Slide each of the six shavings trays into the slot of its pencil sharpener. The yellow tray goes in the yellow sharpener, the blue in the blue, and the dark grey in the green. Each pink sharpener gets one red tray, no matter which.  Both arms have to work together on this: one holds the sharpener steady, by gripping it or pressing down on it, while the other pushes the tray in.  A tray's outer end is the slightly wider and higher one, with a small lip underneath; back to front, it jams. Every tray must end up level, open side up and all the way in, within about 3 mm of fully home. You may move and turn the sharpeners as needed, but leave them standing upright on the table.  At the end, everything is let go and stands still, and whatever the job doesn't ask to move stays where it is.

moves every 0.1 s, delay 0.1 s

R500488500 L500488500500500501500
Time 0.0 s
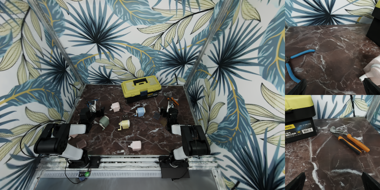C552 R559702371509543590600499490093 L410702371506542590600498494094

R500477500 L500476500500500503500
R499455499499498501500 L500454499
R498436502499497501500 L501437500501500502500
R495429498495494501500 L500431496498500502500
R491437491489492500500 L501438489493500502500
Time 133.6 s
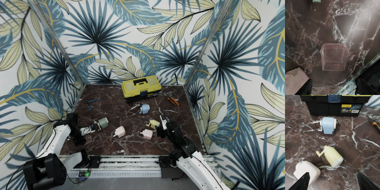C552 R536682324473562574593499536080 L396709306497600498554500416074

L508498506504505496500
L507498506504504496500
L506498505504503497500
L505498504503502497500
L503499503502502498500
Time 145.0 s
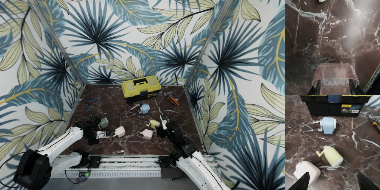C552 R536681324472562574593499536080 L422716305501600501519500402047

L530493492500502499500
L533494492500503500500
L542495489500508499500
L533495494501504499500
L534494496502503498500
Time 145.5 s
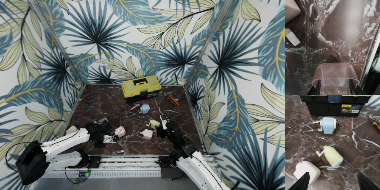C552 R536681324472562574593499536080 L436715299500600498503498400047

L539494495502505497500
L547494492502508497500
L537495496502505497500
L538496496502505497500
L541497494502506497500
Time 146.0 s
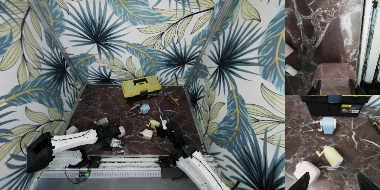C552 R536681324472562574593499536080 L448715296499600498493498400047

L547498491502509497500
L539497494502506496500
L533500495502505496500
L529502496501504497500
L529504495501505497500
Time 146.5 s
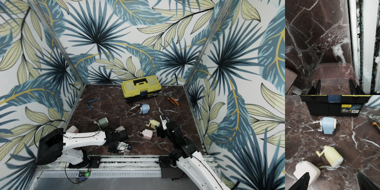C552 R536681324472562574593499536080 L460716292500600499482499402047

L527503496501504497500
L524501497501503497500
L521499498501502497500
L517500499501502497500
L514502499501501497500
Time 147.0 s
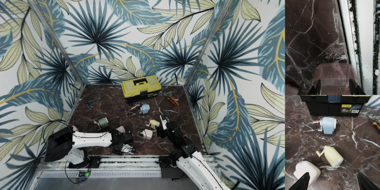C552 R536681324472562574593499536080 L466719291500600499476499403047

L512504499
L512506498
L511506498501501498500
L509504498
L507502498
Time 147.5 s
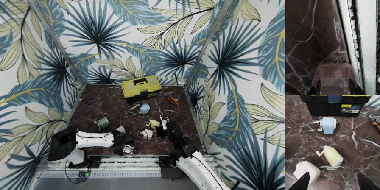C552 R536681324472562574593499536080 L469721291501600499475500403047

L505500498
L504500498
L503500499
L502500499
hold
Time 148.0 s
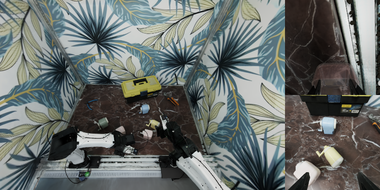C552 R536681324472562574593499536080 L470722290502600500475500403047

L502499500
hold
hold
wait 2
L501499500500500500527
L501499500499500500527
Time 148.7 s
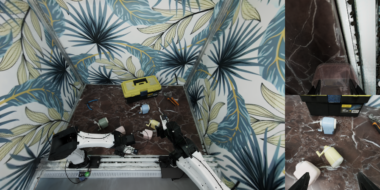C552 R536681324472562574593499536080 L470722290502600500475501403052

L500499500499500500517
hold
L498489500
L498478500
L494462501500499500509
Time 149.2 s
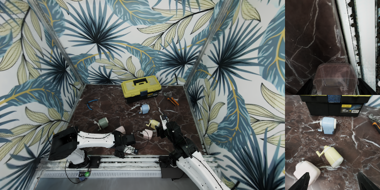C552 R536681324472562574593499536080 L470721290502600500475501403073

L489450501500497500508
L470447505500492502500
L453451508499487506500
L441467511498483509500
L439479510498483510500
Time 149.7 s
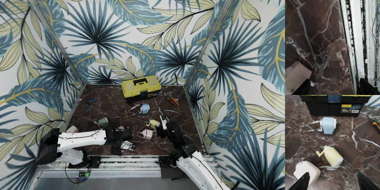C552 R536681324472562574593499536080 L466703293504600502482502402081

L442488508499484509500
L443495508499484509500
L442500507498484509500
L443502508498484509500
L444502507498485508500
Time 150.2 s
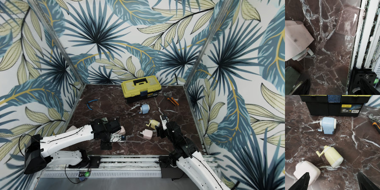C552 R536681324472562574593499536080 L447698299498600500506501400081

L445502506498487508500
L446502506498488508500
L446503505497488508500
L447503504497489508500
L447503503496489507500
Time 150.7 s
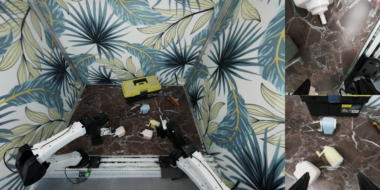C552 R536681324472562574593499536080 L428698305492600498530501405081

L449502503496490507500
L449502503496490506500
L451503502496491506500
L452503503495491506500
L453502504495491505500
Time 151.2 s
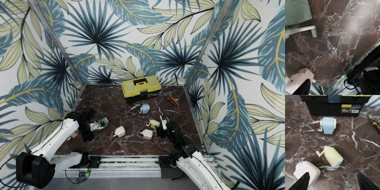C552 R536681324472562574593499536080 L409698309487599494551501414081

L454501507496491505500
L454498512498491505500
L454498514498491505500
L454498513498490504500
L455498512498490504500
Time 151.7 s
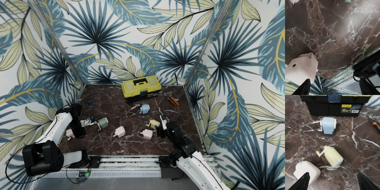C552 R536681324472562574593499536080 L391698313485598485567499426081

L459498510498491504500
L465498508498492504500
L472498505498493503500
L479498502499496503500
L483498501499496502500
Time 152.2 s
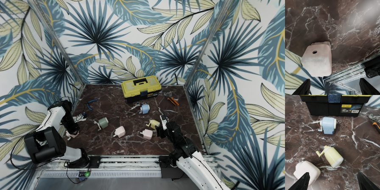C552 R536681324472562574593499536080 L377698318484597480577500436081

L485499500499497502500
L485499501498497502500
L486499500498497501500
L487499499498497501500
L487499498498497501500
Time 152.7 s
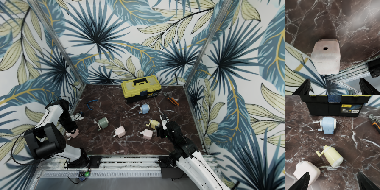C552 R536681324472562574593499536080 L372698319484596479580500440081

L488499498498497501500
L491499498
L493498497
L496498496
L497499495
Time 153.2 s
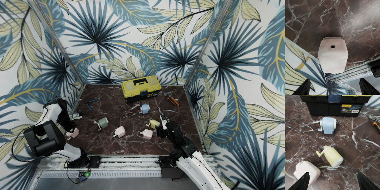C552 R536681324472562574593499536080 L370698320484596478582501442081

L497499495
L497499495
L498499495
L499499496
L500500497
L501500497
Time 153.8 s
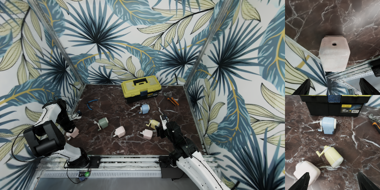C552 R536681324472562574593499536080 L369698320483596478582501443081

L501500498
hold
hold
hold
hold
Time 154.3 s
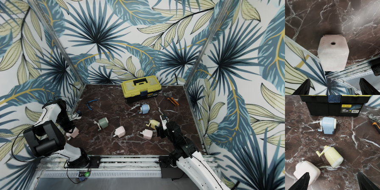C552 R536681324472562574593499536080 L369698319483596477582500442081

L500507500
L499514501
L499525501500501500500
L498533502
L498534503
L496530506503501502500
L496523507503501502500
